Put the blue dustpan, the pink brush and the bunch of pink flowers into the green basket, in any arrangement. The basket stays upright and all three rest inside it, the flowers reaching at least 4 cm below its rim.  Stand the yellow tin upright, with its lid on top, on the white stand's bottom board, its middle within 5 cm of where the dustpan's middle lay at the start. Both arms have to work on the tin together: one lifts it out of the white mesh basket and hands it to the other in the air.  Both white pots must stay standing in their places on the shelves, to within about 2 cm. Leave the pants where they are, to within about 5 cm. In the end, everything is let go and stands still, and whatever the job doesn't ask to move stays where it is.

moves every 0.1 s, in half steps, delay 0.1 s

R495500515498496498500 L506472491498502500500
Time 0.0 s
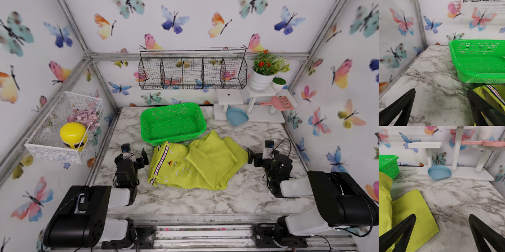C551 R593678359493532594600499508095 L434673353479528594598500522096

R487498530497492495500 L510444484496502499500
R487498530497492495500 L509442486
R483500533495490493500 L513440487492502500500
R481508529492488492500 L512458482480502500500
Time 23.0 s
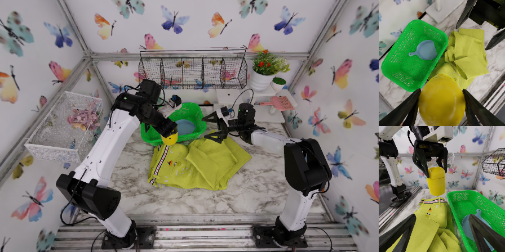C551 R521639363400504494494501600095 L485630357538586535566502425076

R500506502 L545502526508528492490
R500506502 L540494523510524492490
R500506502 L535490520510520492490
R500506502 L531486519511516494490
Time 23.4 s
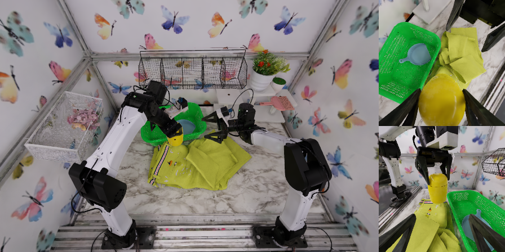C551 R521639363400504494494501600095 L491634359543586528557498418076

R500506502 L527486516510514494490
L525488516510514494490
L523490515508514493490
L522492513507514495490
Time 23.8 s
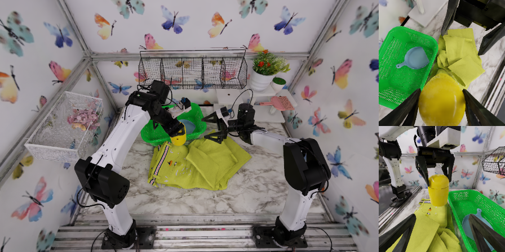C551 R521640364400504494494501600095 L493636361546585525553497415076

L520488511507510495490
L515486507509508498490
L511484505509506498490
L507482506509506498490
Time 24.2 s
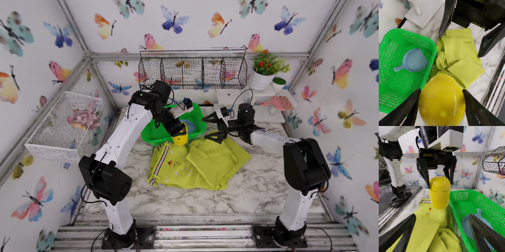C551 R521640364400504494494501600095 L495636361547585524550497414076

L507482506509504498490
L507482506509504496490
L505486505507502497490
L505488505505502497490
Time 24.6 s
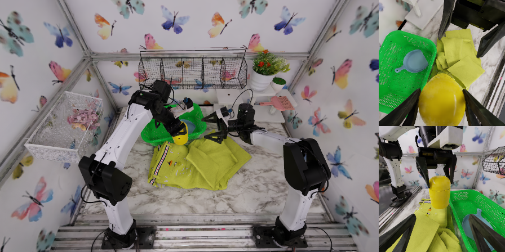C551 R521640364400504494494501600095 L495636361547585524549497413076

L505490505505502497490
L503492505
hold
hold
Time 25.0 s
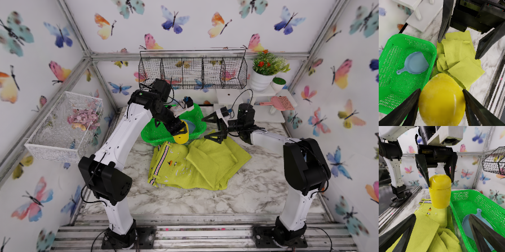C551 R521640364400504494494501600095 L496634362549584525548499412076

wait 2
R472504496502498502500
R444508494
R420514491501496504500
R411512495501498506500
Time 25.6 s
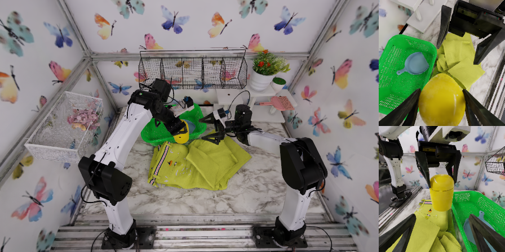C551 R513642361401504490490501599095 L496634362549583526548499412076

R432500503503502507500
R438486513505506505500
R435474514507506506500
R433472514507508506500
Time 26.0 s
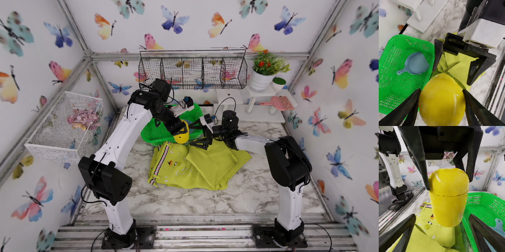C551 R502646359401502487487502599095 L496634362549583526548499412076

R434480510505508505500
R457486511502508502500
R480484516502508502500
R496482520502508502460
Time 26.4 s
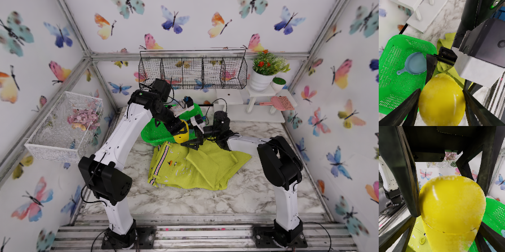C551 R493645357401502486486501599095 L496634362549583526548499412076

R500482518502506502460
R499482512503502503460 L497500503
R500480510503502503460 L497502503
R498482508503502503460 L497500503
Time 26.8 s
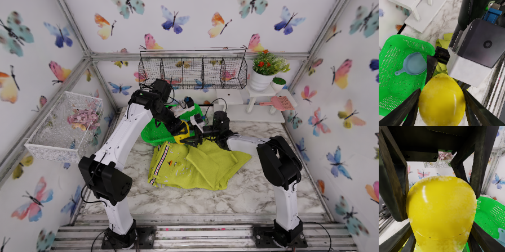C551 R493646359401502489489501599073 L497634361550583525548497412076

R499482506502502502460
R501482506 L498502502502498502521
R499484504 L498502502502498502521
R500484502 L498502502502498502518
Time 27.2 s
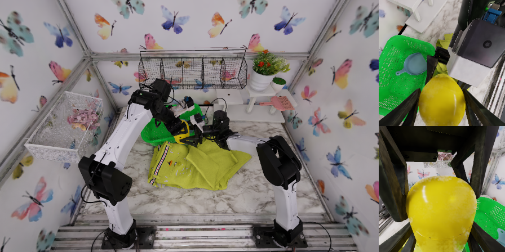C551 R493645360401501489489501599073 L497634363550582527548499412094

R500490500 L495506495
R502494498 L494506490
R502494498 L494506490493500503500
R502494498 L482480482
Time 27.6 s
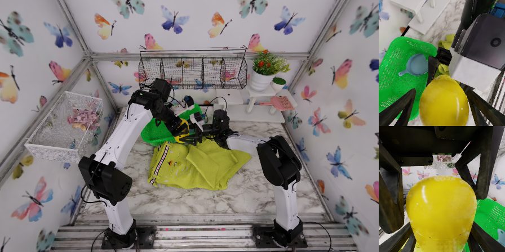C551 R493644360401501489489502599073 L496634363549583527548500412094

R500496498 L469454475
R501494496 L470446477
R523496505504508501490 L458442476500490498500
R544498514504516501490 L449452470497480495500
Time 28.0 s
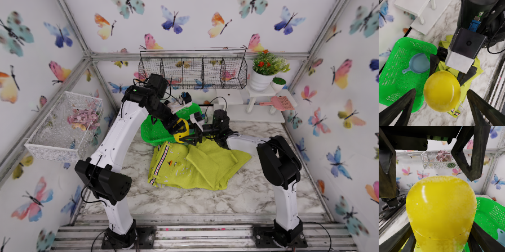C551 R493644360401501490490502599073 L493626361549583529549501413094

R554498516504520501490 L448450468497476495500
R572492526506528501490 L449450472501470494500
R581486530508534502490 L452458477501466494500
R580486528508534502490 L459472483501464494500
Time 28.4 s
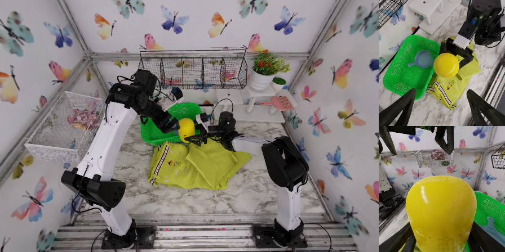C551 R503646363400502502502504600073 L486618356547581536559502420095

R583488531508536502490 L457474491501462494500
R583490533508536500490 L458474497504460493500
R581494530506534499490 L458472503506460493500
R583494531506536499490 L457470501508458492500
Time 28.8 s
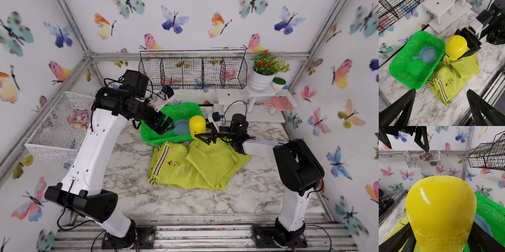C551 R516646368402503521521503598073 L480615353541580544573501431095

R585494531506536499490 L457466501510458492500
R582496528506534499490 L457468501508460492500
R583496531508536500490 L456466503510458492500
R586496529508536500490 L454470504508458492500
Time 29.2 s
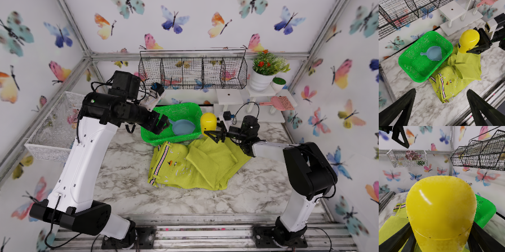C551 R529647373408504538538503592073 L474610351535576555584501445095

R582496526508534500490 L456474503508458493500
R583496531508536500490 L452470504508456493500
R585498533508538500490 L450470503508454492500
R574498528506534499490 L454474504508460493500
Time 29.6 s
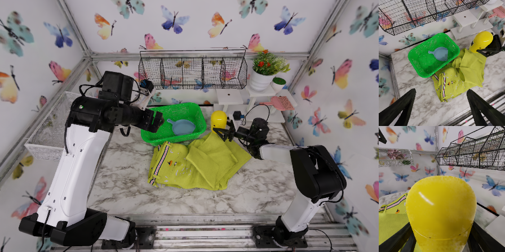C551 R541648378416504555555502584073 L468606350526574562593500462095

R575504533506538499490 L448472503510456492500
R576508537508540500490 L444472502510454492500
R563506532508534500490 L452476504510460494500
R565514539508538500490 L448476505510456494500
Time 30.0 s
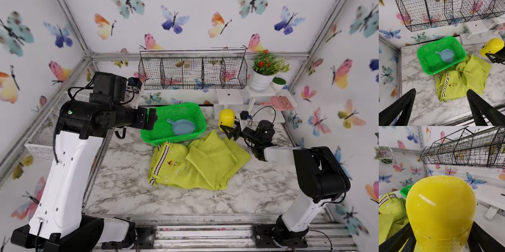C551 R552650383428504569569501572073 L462602348516571569598498480095

R566526545506542499490 L443476506510452492500
R553532538502534500490 L451480508510460494500
R558552545500540500490 L445478506510456494500
R559560550500544502490 L439476505512454492500
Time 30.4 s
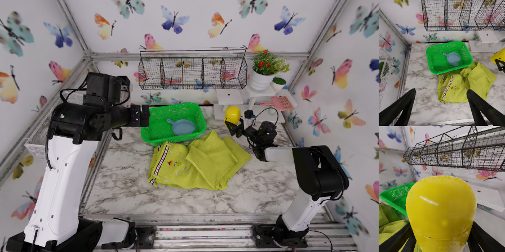C551 R559651389441503581581499559073 L456600348505569572600496498095

R548550541502536500490 L448480505511460494500
R549550546502540502490 L444478504511458494500
R548542552505542503490 L439478505514454493500
R539528545510536502490 L447484507511460494500
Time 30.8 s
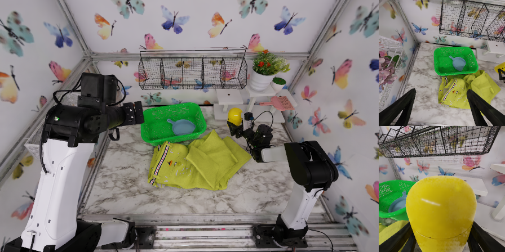C551 R566661396458506590591499543073 L449598348493567574598493516095

R539532554510538502490 L443484508511458494500
R535532555512542503490 L439484509511454494500
R528520549512534503490 L447486509511460494500
R532532548509538504490 L443488510511456494500
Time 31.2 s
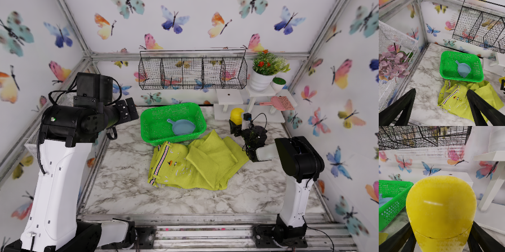C551 R571669404475505597597498525073 L442597347480564574593489534095

R540536552509542504490 L438490513511454494500
R533528546511538505490 L444490512511460496500
R532534540509536504490 L437494515511456496500
R533534538507536504490 L433496518511452494500
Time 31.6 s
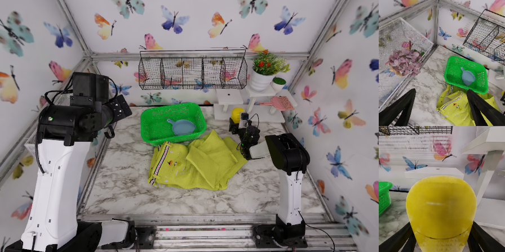C551 R575675410492505600600497508073 L435597347469562572585485550095

R526520530509528504490 L422500522512444492500
R517510516507518504490 L419500523514442493500
R510502502507510504490 L420496521516440493500
R504498501507504504490 L421492515517442496500
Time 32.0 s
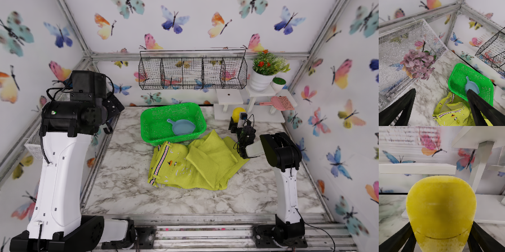C551 R579678414503503600600497497073 L424599349454562563569481569095

R500498502507502504490 L438488511515454497500
R498500502505500503490 L445492508511460498500
L449492507511462498500
R498504500 L448496505507464497500
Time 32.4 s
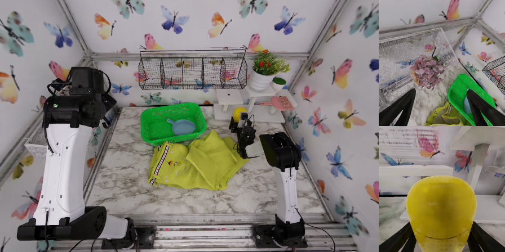C551 R579678414504501600600498496073 L417597351444560558554474580095

L454502502504468499500
L461502502502472500500
L465502501502476500500
L465502501502476500500
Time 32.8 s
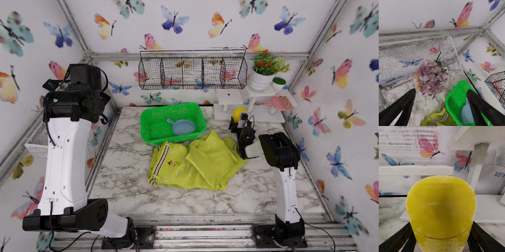C551 R579678414504501600600499496073 L413598352439559552544470585095

L466502499500476500500
L467502501500478500500
L469504499500480502500
L476506497498484502500
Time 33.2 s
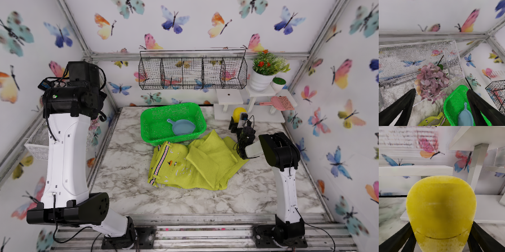C551 R579678414504500600600499496073 L409597352436559549536468587095

L482504498497488503500
L484504499495492503500
L485504501495492503500
L485502501495492503500
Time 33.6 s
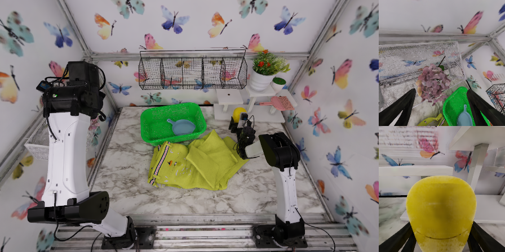C551 R579678414504500600600499496073 L409598352435559547534468588095

L488504499497494503500
L492504498
L495502497
hold
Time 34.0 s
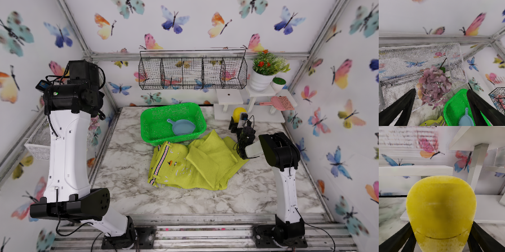C551 R579678414504500600600499496073 L407598352433559545532469590095

hold
hold
hold
L502496498
